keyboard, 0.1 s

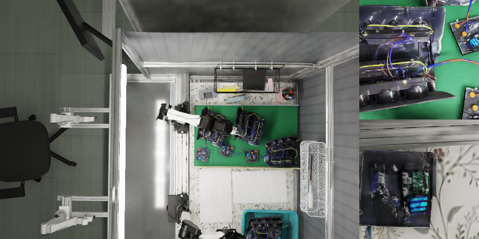R 244 1887 -704, -2 91 -42, -100 1 6, 56. L 279 1714 -20, 67 72 -18, -26 0 -97, 24. Camera 1993, -2 100 3, 100 2 0

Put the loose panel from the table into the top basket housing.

R> f5 s6 q1
